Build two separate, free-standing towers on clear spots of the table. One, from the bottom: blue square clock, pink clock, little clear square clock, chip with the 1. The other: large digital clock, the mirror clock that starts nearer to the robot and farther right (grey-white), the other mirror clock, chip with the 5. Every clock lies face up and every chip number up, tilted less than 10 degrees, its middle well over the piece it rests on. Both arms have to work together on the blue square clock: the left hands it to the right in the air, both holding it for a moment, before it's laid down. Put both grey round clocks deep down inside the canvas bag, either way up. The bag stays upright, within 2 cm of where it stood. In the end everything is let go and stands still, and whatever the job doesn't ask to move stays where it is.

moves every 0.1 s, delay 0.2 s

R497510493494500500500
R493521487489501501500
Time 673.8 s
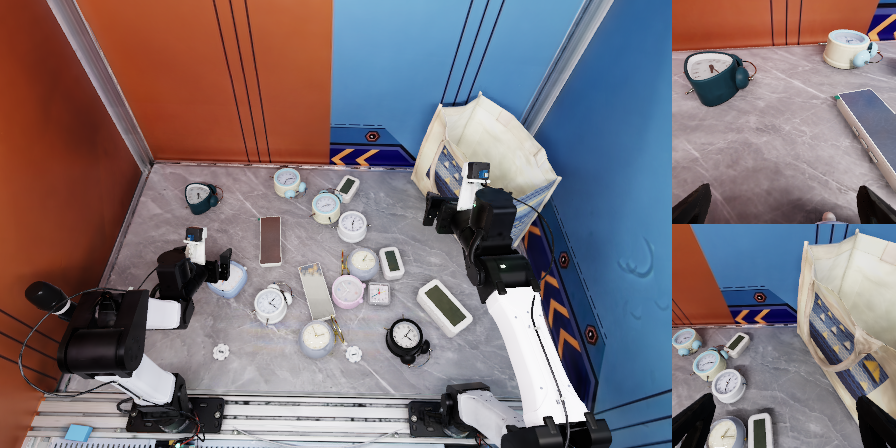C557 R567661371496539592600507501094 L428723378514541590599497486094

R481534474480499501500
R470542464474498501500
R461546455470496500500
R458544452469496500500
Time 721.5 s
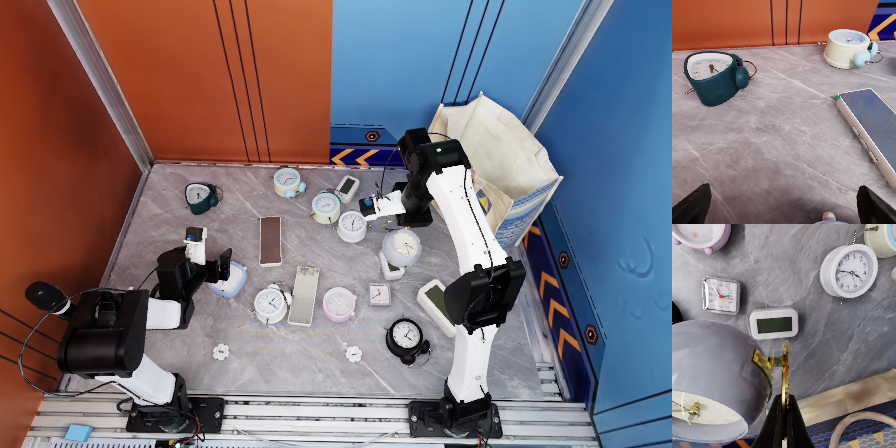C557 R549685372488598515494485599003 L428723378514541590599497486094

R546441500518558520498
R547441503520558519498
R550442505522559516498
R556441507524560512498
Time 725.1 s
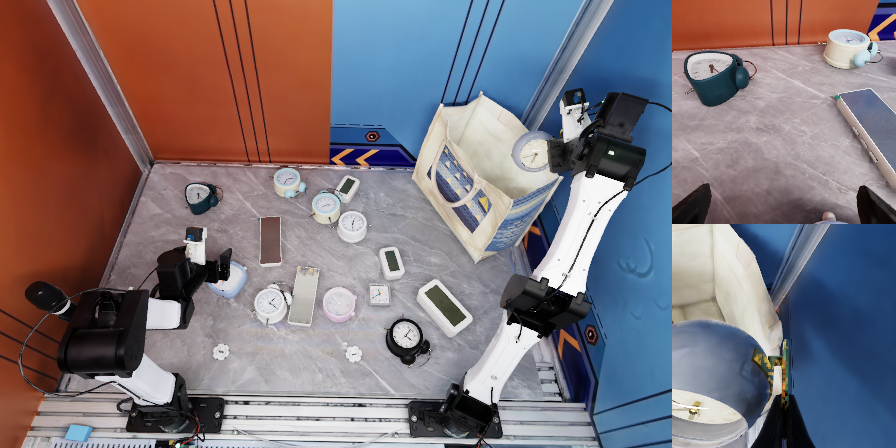C557 R627645392528562573593465494003 L428723378514541590599497486094

R501504500
R503508502497503498498
R505513504495505495498
R503527509490506492498
R498536514487506491498
R494543519486504491498
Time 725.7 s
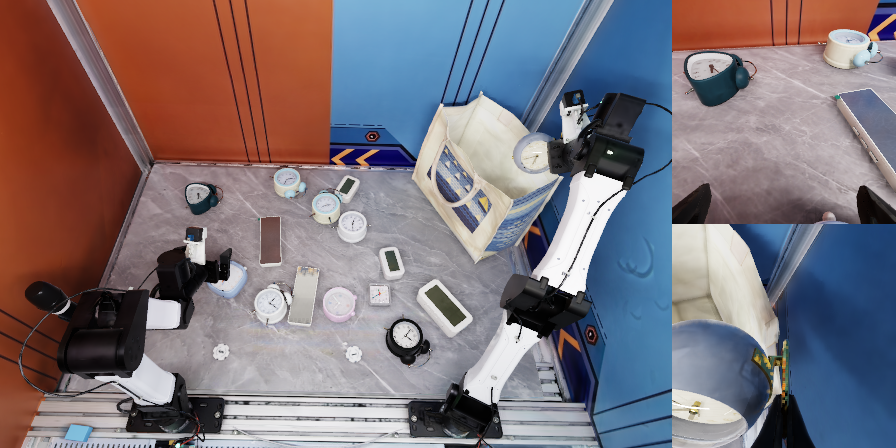C557 R628648392531564570593463493003 L428723378514541590599497486094

R494550522485502492498
R498561524483502493498
R501568525481502494498
R502570522480501495498
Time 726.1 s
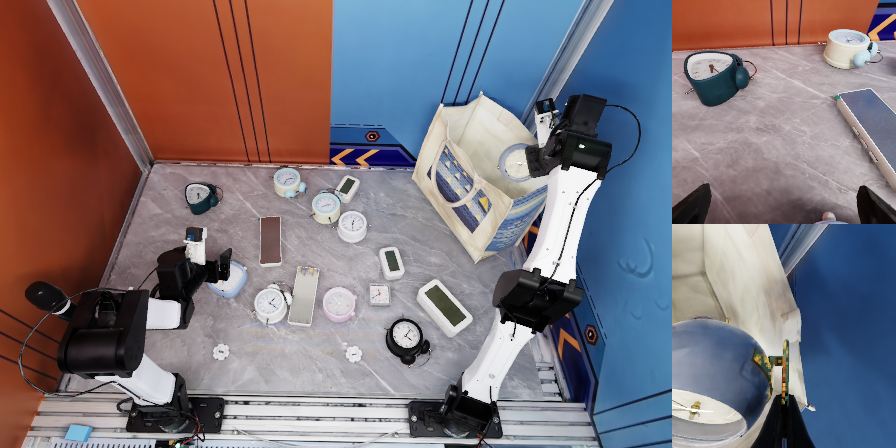C557 R624658396536570561590457497003 L428723378514541590599497486094

R501568518479500495498
R503562508478498494498
R503556500477495493498
R506551490476494494498
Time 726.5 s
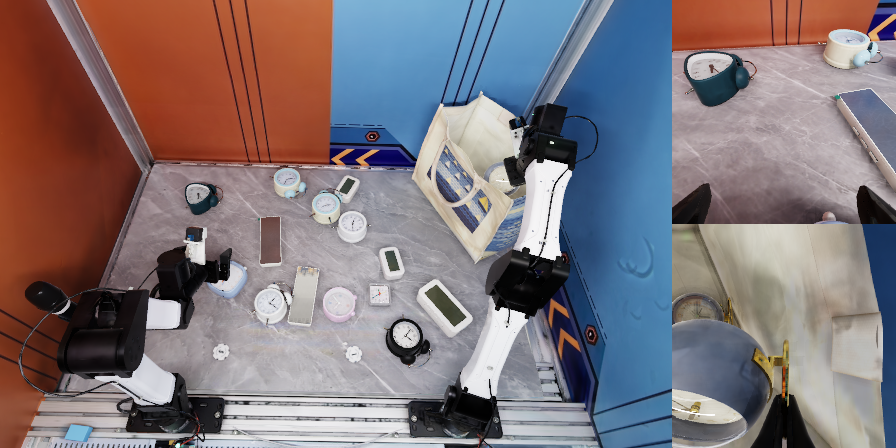C557 R624678404538579547589455504003 L428723378514541590599497486094

R508549485475493494498
R508549484476495496498
R509549483478498498498
R508548485480500500498
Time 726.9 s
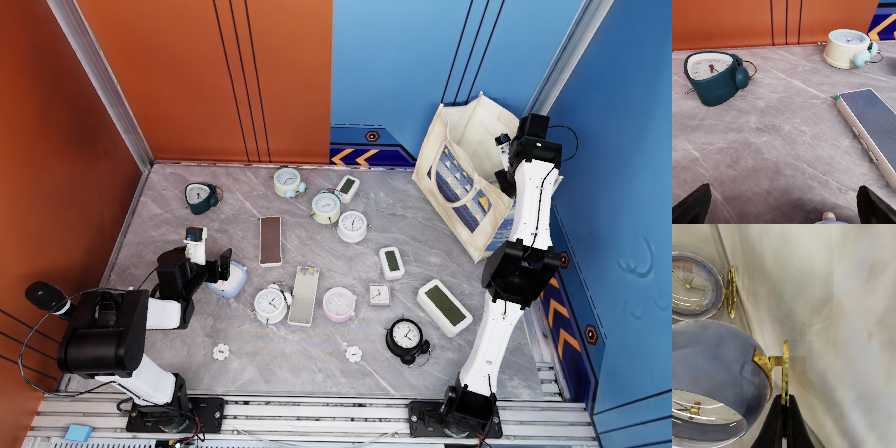C557 R625691403539585534587453517003 L428723378514541590599497486094

R506546486482501501498
R505543487484500501498
R505541487485500501498
R504540488485500501498
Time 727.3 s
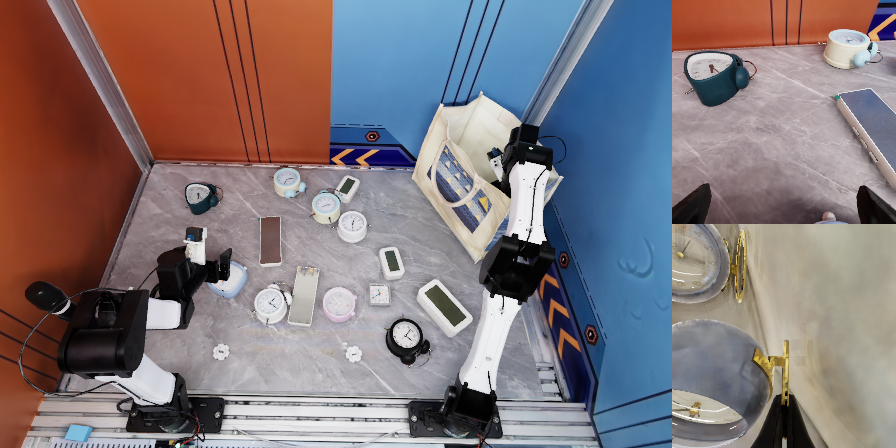C557 R625703402538589523587456523003 L428723378514541590599497486094

R503543489485500501498
R502541490485499501498
R501534489487499500498
R502522489489499500498
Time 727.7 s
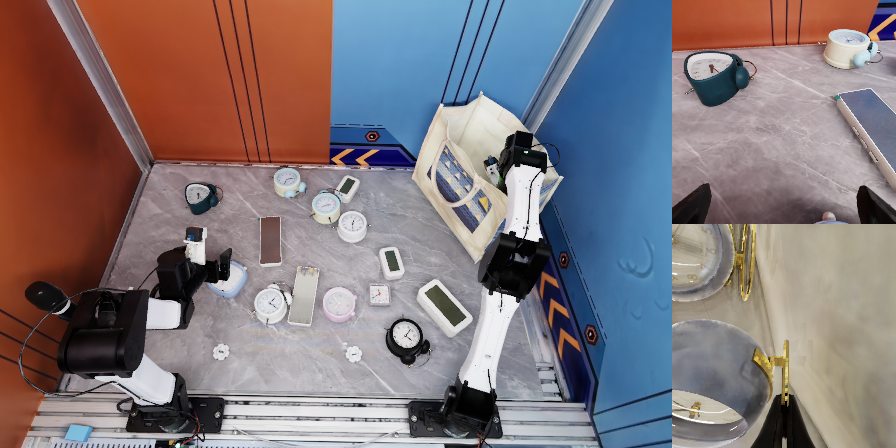C557 R626711402537591518588459526003 L428723378514541590599497486094

R501515489491499499498
R501514489491499499498
R501515488491499499498
R501515488491499500498
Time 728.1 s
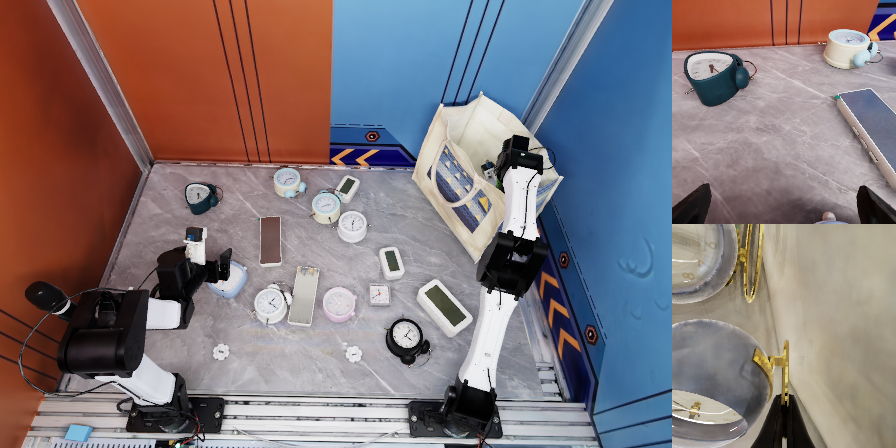C557 R626714403537592515588460527003 L428723378514541590599497486094

R501516488491499500498
R500515489491499500498
R500513491493499500498
R500507494495499500498
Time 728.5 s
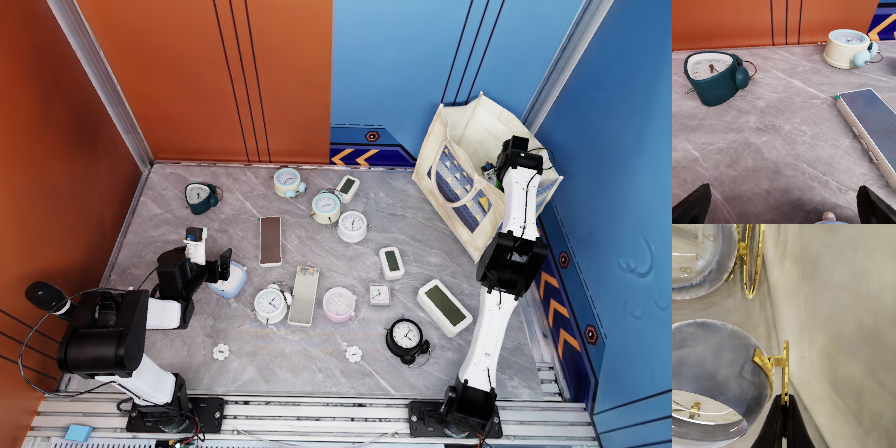C557 R626715402537592513588461528003 L428723378514541590599497486094

R500499497
R500497499
R500497501
R500497502
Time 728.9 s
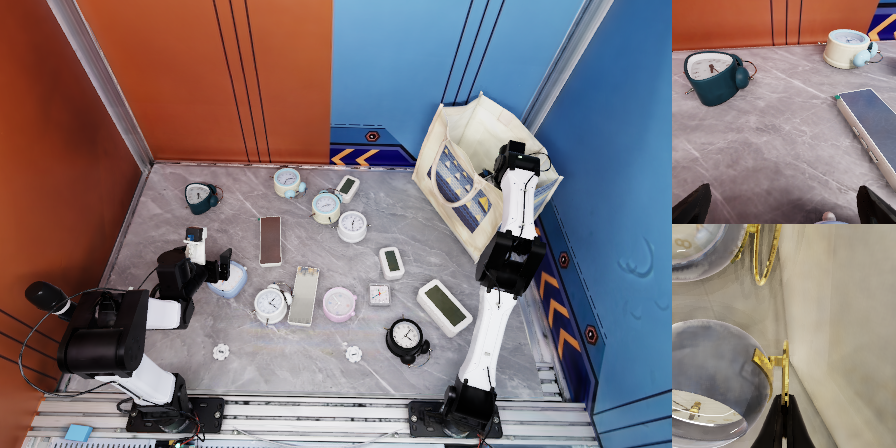C557 R626718399537593507588463531003 L428723378514541590599497486094

R500497502
R500498502
R500501500
hold
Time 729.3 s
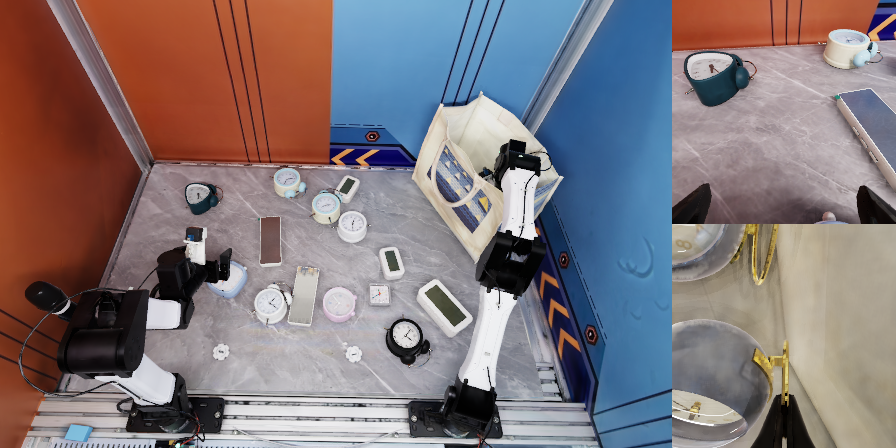C557 R626717400537593508587462531003 L428723378514541590599497486094

hold
hold
R500502500500500500514
R500501500500500500511
R500499501501500500508
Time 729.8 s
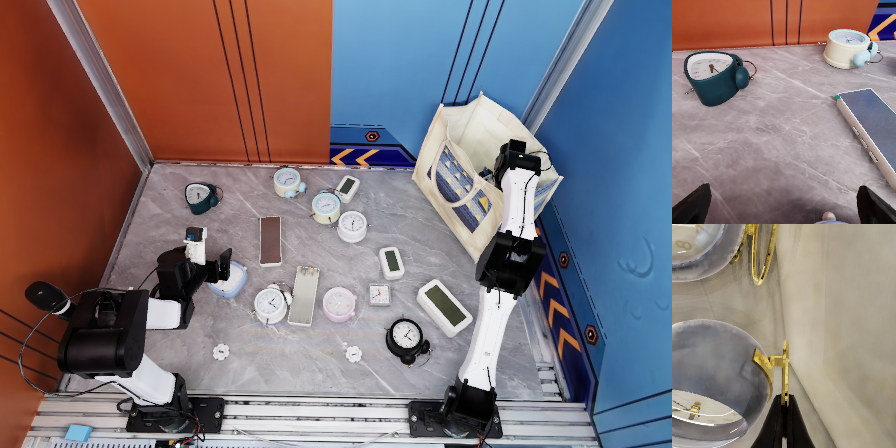C557 R626718400537593508587463531004 L428723378514541590599497486094

hold
hold
R500497500
R500489499502501500500
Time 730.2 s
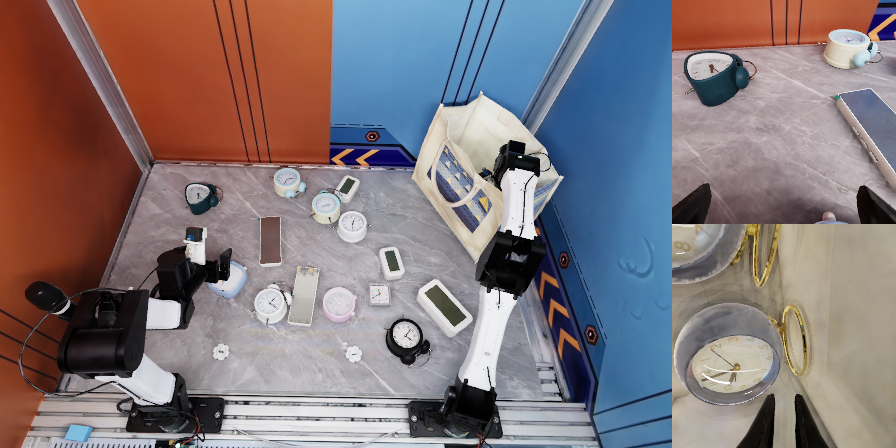C557 R626719400537593508588463531014 L428723378514541590599497486094

R500481498504501499500
R501468498507501498500
R501455499510500498500
R499442505515499497500
